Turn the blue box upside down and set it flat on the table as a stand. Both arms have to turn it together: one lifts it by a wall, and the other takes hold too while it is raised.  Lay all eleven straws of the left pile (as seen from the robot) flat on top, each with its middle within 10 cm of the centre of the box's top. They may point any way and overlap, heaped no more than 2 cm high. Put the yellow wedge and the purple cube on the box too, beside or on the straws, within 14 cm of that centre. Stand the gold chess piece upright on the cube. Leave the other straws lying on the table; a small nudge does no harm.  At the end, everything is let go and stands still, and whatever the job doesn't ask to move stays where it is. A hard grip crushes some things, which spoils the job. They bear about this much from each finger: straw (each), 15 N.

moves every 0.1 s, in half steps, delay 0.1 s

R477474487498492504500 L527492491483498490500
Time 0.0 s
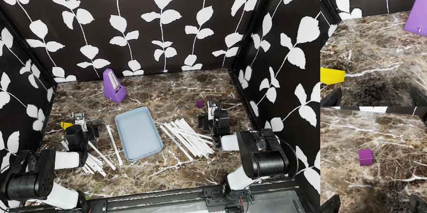C555 R563705381498550587600493507093 L402704364473542587596516523092

R454446475495484508500 L553482480466496478500
R426408460495474511500 L578466470449492466500
R406384454492468515500 L585464461438488461500
R399388445486466517500 L585494439420484459500
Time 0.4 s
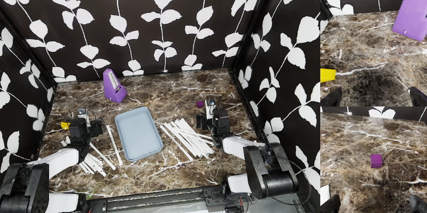C555 R556695378489548587599496515093 L412696365479552583598507520092

R400404435476466518500 L583522416406484460500
R403418427470466515500 L583532406402482459486
R405420425470466515500 L585536403402484457486
R406414423472468515500 L589546401404484457479
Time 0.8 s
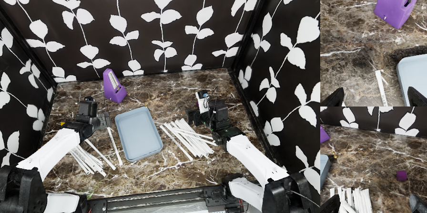C555 R539674371468548581594504534093 L427691362491580560597494523082

R408406424474468515500 L593550401406486458487
R409400426476468516500 L588560411416486461475
R411396428478468516500 L581566420425488464482
R411398430478468516500 L553544437446490474490
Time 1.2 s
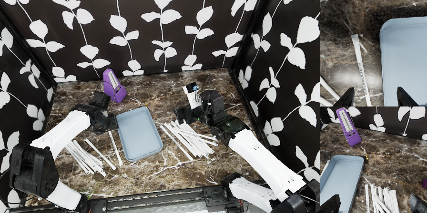C555 R523656362449550570585514551093 L442698353507597523594486531053

R409404430476468514500 L531518457467492484500
R418414437479470512500 L515496477485494490500
R430422442481474510500 L509490487490496495500
R460456459483484506500 L507490491494498497500
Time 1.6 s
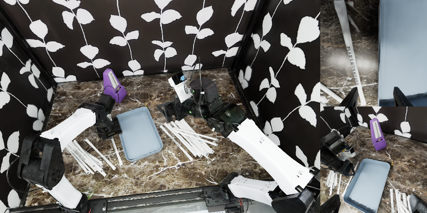C555 R507638353434550556573524564093 L446703347514599509592484537048

R483482474488492503500 L505490490494498497500
R498502486490498501500 L503494492
R499502490492500501500 L501498492
R499496494 L500498496
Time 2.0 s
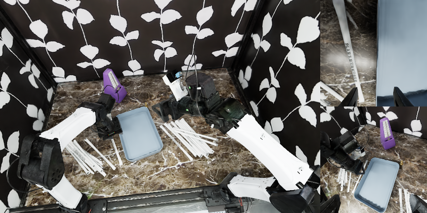C555 R504635350431551551569527567093 L447702347515599507591483538048

R499494494
R496492496
R498490496
R498492498
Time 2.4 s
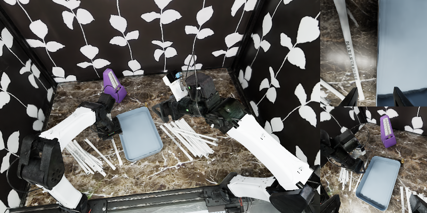C555 R504635349431553549569529566093 L447702346515599506591484538048

hold
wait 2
L506526505500502502494
L511552509500502502494
L515576510500504502492
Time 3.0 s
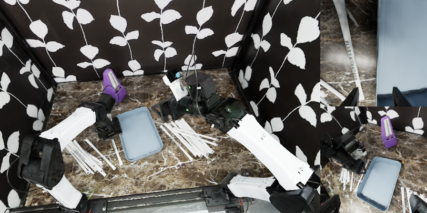C555 R504634349430552549569530566093 L447703346515599506591484538044

L515592510500502502495
L507568507
L503538508
L499514508
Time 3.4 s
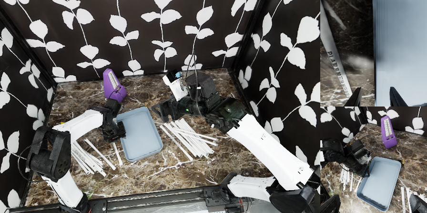C555 R503634349430552549569530566093 L450713347515599504592485537038

L498510504
L494510497
L494506495
L496504496498500502461
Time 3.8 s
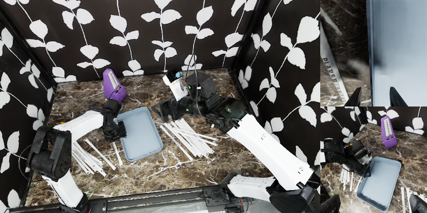C555 R503634349430552549569530566093 L450714348516599506592483537038

L496502498498500502461
L496502498500500500484
L496502498
L496502496
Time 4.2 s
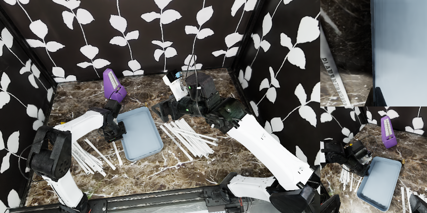C555 R503634349430552549569530566093 L450715348516599506591483537002

L496502496
L496470496502504502498
L498438496504506502499
L501394506516518504499
L506352517530530505498
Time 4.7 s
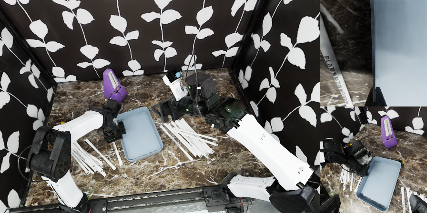C555 R503634349430552549569530566093 L449713347514599505592485536002

L516340534544544501499
L521346545550552499499
L519366544550554501499
L519380544550556503499
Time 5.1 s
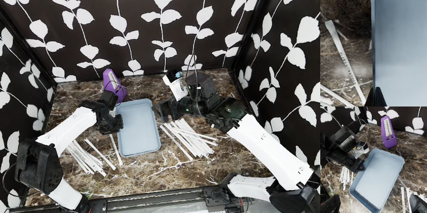C555 R503634349430552549569530566093 L450694351513597519597484516002

L523380547552558504499
L525372551556558500499
L528370555561558499499
L528372557563560497499
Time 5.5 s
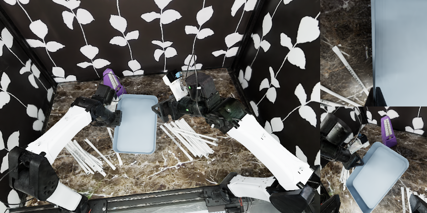C555 R503634349430552549569530566093 L450684356515594532599488488002

L532376560565560497499
L535378564567562495499
L535380566569562491499
L537378566572562490499
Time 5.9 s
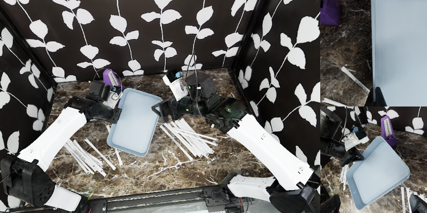C555 R503634349430552549569530566093 L451676361522587544592497460002

L539382563572562490498
L540390557571564492499
L541398553569564491499
L541404551569566491499
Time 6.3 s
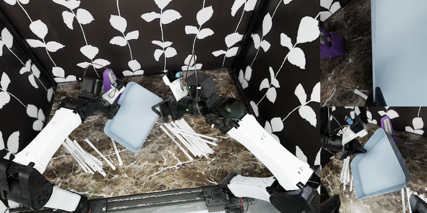C555 R503634349430552549569530566093 L453668369534577555578509438002

L541404549571566492499
L543406549571568492499
L543412547571568492499
L543420545571568494499
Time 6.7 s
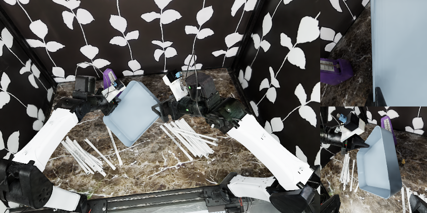C555 R503634349430552549569530566093 L455663375549564559560525424002

L544428543569566493499
L542430539567566495499
L535432526553550492499
L530430517541536490499
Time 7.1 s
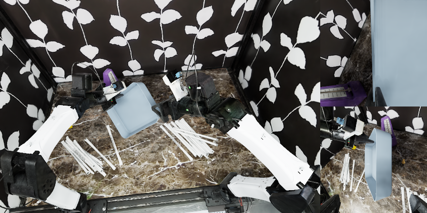C555 R503634349430552549569530566093 L458662381563553557539542418002

L527422511536524488499
L523422509532520487499
L519426510527516489499
L517430508525514489499
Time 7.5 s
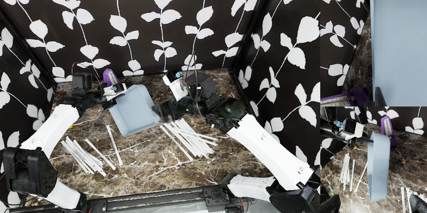C555 R503634349430552549569530566093 L459661382568550555532547418002

L515436510521510488499
L511454505515508492499
L506472501509504495498
L502486498
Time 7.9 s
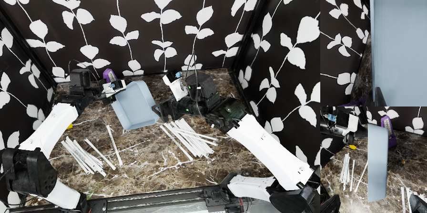C555 R503634349430552549569530566093 L461654383572542555530553421002

L500496498
hold
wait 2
R480514518
R460528534500500498500
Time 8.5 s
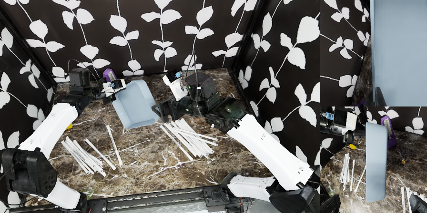C555 R503634349430552549569530566093 L462652384573540555530554421002

R438548552498500496490
R423564564496500496490
R427560561498502498483
R436548555502504500488
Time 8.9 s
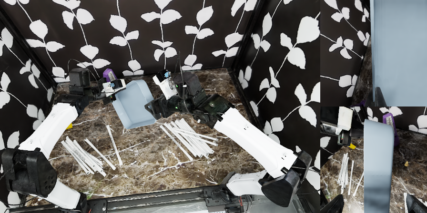C555 R494641355431555547568529567081 L462652383573540555530554421002

R460524536504504502494
R479512524 L498504500
R492506515 L498506500
R495508511 L498506500
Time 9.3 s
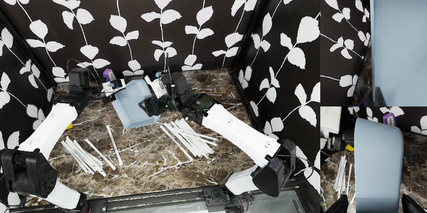C555 R488645359430554548568529567072 L462652383573540556530554422002

R497512510 L498504500
R497514508 L500504500
R498514504496502498460 L500504500
R500512502498500498460 L500504500
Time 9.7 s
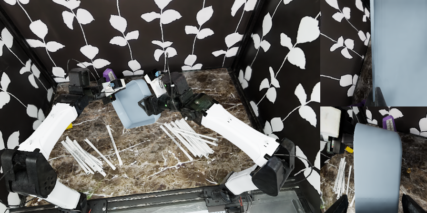C555 R488645361431553549569529567063 L461652383573540556530554422002

R500508500498500500460 L500504498
R498506498498498500460
R498504498498498500460
R500504498498498500460
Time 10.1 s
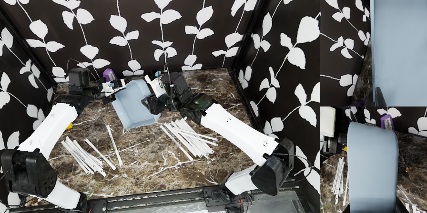C555 R488645361432553550570528566041 L461652383573540556530554422002

R500506498
R500504498
R498504498
R498504496
R498504498
R500504498
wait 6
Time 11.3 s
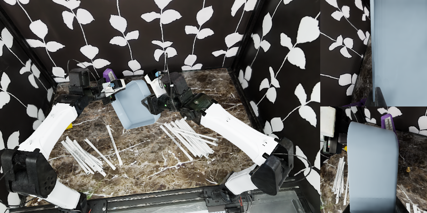C555 R488646361431553549570529566041 L461653383572541556530553421002

R500500498509494495490 L496498498509496493499
R500500498517488488490 L495496493517490488499
R500498500530478479490 L491492489532480479499
R502488502543472474490 L489478491545474475499
R503482506554468470490 L487470493556468470499
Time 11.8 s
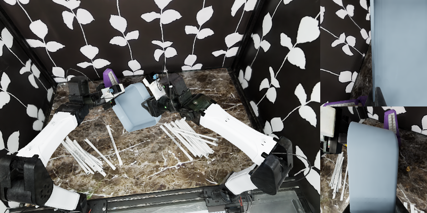C555 R487649360431556546566522572041 L459656380570534563540554426002

R503476508560466468490 L488462497562466468499
R501474508559468472490 L490460501561468472499
R501472510555470476490 L490458503557470476499
R501470510542478484490 L491456507546480485533
